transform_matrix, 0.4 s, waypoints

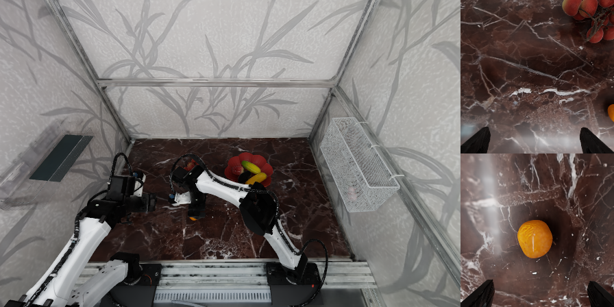R 242 75 90, 0 9 -100, 100 2 0, 89. L 237 283 168, 56 0 -83, -1 -100 -1, 84. Camera -128 -59 888, 65 -1 -76, 0 -100 1
right matrix: -0.018 1.000 0.002 0.242 0.996 0.018 0.086 0.075 0.086 0.003 -0.996 0.090; gripper: 0.089
left matrix: 0.828 -0.007 0.561 0.237 -0.009 -1.000 0.002 0.283 0.561 -0.007 -0.828 0.168; gripper: 0.084

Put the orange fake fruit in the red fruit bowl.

right matrix: 0.012 1.000 0.004 0.237 0.992 -0.012 0.124 0.085 0.124 0.003 -0.992 0.097
left matrix: 0.827 -0.006 0.562 0.238 -0.009 -1.000 0.002 0.284 0.562 -0.007 -0.827 0.168; gripper: 0.085
